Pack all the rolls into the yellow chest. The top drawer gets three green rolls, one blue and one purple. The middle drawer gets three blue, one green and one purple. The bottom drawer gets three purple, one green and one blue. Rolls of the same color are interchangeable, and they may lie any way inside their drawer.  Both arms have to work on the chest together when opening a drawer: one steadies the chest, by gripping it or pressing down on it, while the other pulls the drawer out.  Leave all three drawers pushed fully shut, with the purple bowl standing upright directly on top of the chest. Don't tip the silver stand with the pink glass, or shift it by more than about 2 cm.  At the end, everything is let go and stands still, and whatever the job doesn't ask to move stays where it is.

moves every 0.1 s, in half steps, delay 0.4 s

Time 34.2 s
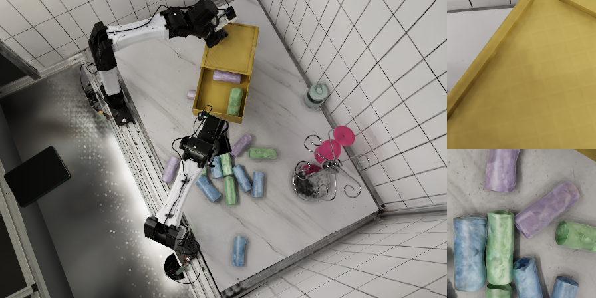C576 R495794318517594529593475527063 L503791428564572527539501408000

R465592397510444534500 L492518498498500508500
R464598412508446533500 L492518498498500508500
R461606426508448533500 L492518498498500508500
R465584467507458526500 L492518498498500508500
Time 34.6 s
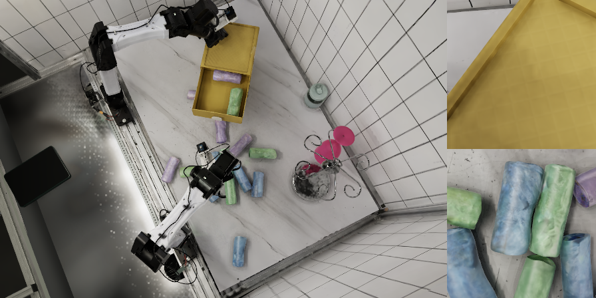C576 R493806300501595531591486540063 L503791428564572527539501408000

R475562496506470519500 L492518498498500508500
R485532512508482511500 L492518498498500508500
R486520511506490510500 L492518498498500508500
R481516506503494513500 L492518498498500508500
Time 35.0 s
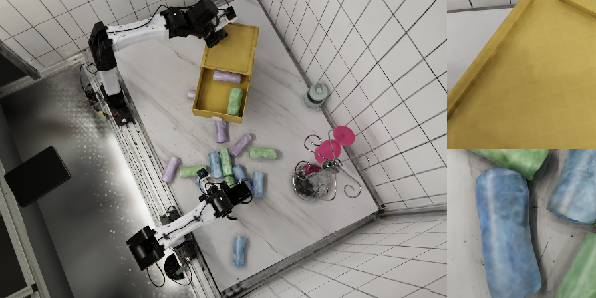C576 R491821285483594531583496556063 L503791428564572527539501408000

R479516502499496515500 L492518498498500508500
R475516501498498517500 L492518498498500508500
R475516501498498517500 L492518498498500508500
R479514498497498514500 L492518498498500508500
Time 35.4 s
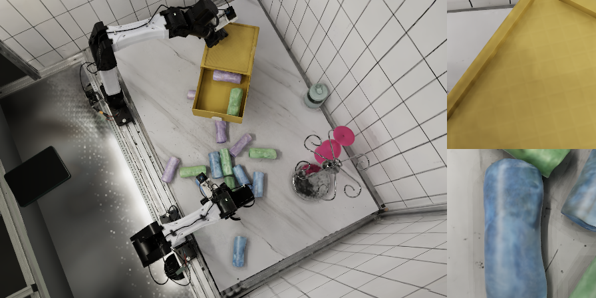C576 R492825285481592533578494563063 L503791428564572527539501408000

R483506498497498510500 L492518498498500508500
R490502497499500506500 L492518498498500508500
R492500498 L492518498498500508500
R495500497 L492518498498500508500
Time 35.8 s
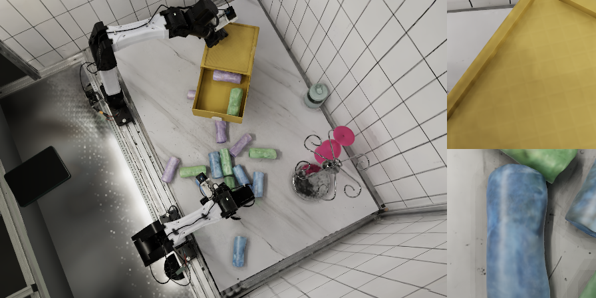C576 R490827285477592533577496563063 L503791428564572527539501408000

R497500496 L492518498498500508500
L492518498498500508500
L492518498498500508500
L492518498498500508500
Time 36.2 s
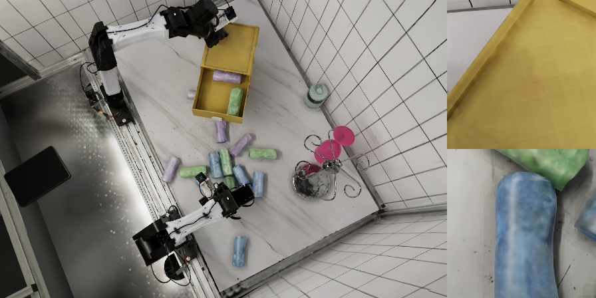C576 R489827285474591533577499564063 L503791428564572527539501408000

L492518498498500508500
R494528508 L492518498498500508500
R484556519 L492518498498500508500
R482574527 L492518498498500508500
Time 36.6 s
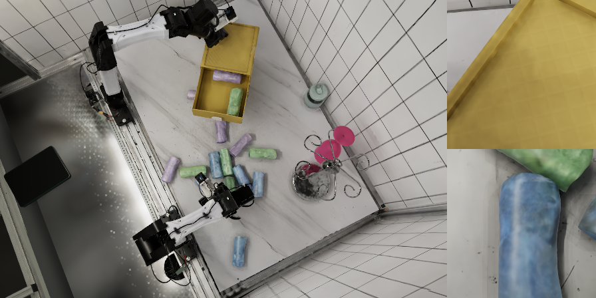C576 R488827285474591532577499564063 L503791428564572527539501408000

R493576537503504495500 L492518498498500508500
R505576543505508489500 L492518498498500508500
R514552539508508488500 L492518498498500508500
R517540533505508489500 L492518498498500508500
R506538519500506496500 L492518498498500508500
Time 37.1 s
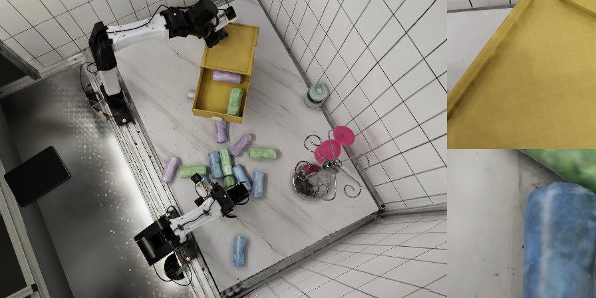C576 R483836285469591529575505566063 L503791428564572527539501408000

R511524517501504494500 L492518498498500508500
R517512515502504492500 L492518498498500508500
R519504512503504490460 L492518498498500508500
R515502510502504492460 L492518498498500508500
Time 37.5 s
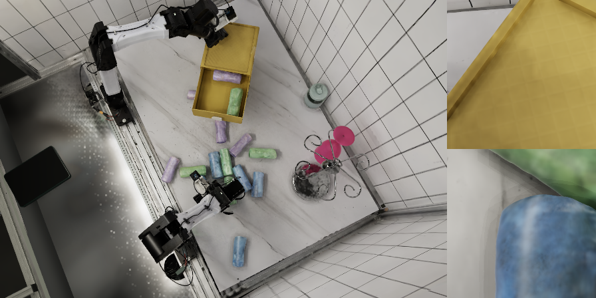C576 R481844290470590531576503565063 L503791428564572527539501408000

R512502506501502494469 L492518498498500508500
R511502505501502494477 L492518498498500508500
R511502505501502494477 L492518498498500508500
R510502503500502496478 L492518498498500508500
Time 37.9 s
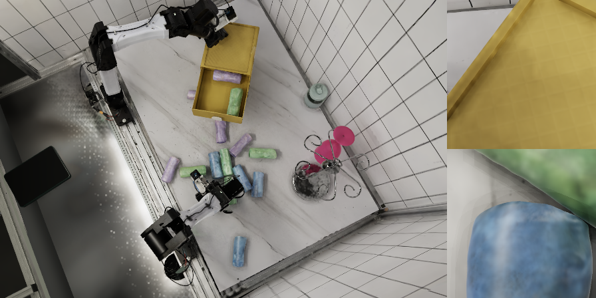C576 R482846291471590532577502564038 L503791428564572527539501408000

R499470497 L492518498498500508500
R488440492 L492518498498500508500
R480412487 L492518498498500508500
R473396486 L492518498498500508500
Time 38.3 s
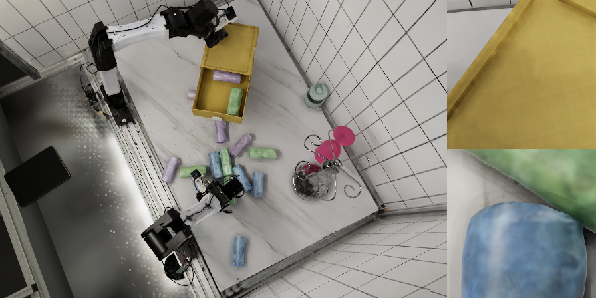C576 R482846291472591532577501564038 L503791428564572527539501408000

R476424485 L492518498498500508500
R475460483494500508490 L492518498498500508500
R479486485493500510490 L492518498498500508500
R487490491496500507490 L492518498498500508500
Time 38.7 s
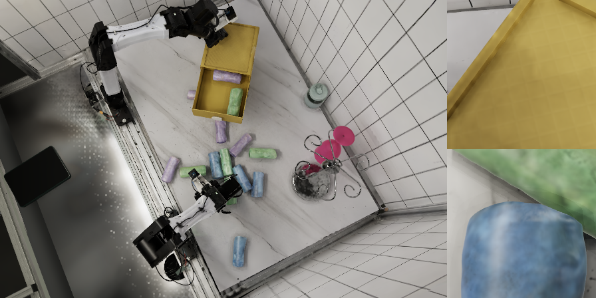C576 R482839291477591534577496563038 L503791428564572527539501408000

R491488495 L492518498498500508500
R495488497 L492518498498500508500
R497488501 L492518498498500508500
R501490503 L492518498498500508500
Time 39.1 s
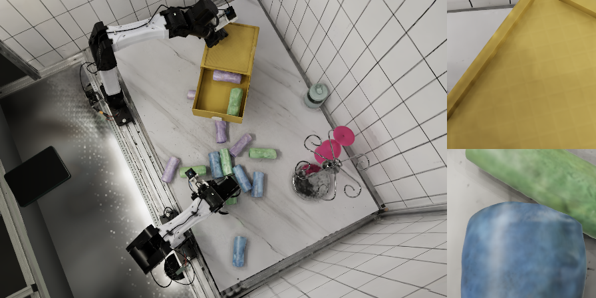C576 R480833290476591533577498563038 L503791428564572527539501408000

R503492504 L492518498498500508500
R501494503 L492518498498500508500
R500496504 L492518498498500508500
R500498504 L492518498498500508500
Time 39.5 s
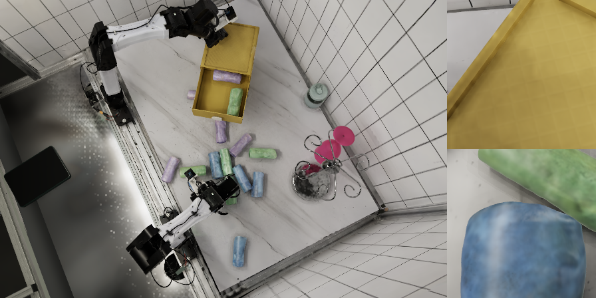C576 R479832289474591531577501563038 L503791428564572527539501408000

L492518498498500508500
L492518498498500508500
L492518498498500508500
L492518498498500508500
